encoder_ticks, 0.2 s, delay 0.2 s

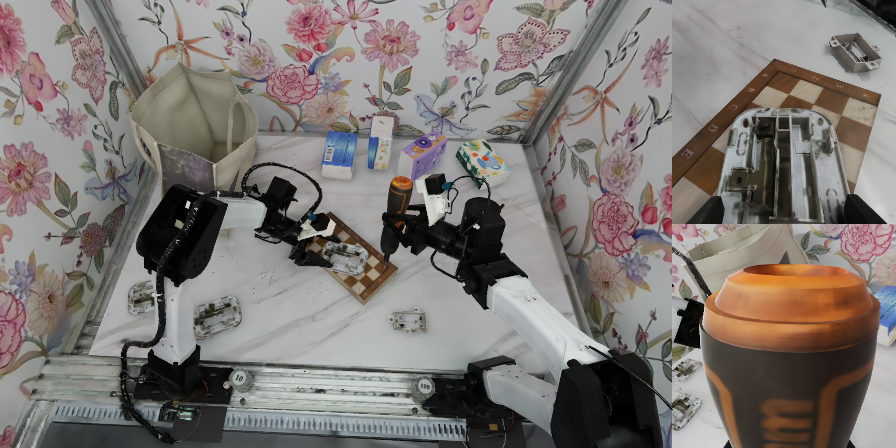R joints 15 63 33 16 -38 11, 302 -115 222, 57 79 -21, 71 -61 -34, 39. L joints -22 119 67 -19 64 68, 307 14 50, -20 -88 -43, -97 22 1, 68. Camera -150 -14 859, 55 2 -83, 4 -100 0
2214,2770,2421,2226,1614,2173,39,1792,3401,2810,1837,2773,2821,68

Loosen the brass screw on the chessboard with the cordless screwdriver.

2281,3060,2401,2705,1494,2050,0,1792,3405,2812,1837,2773,2822,32
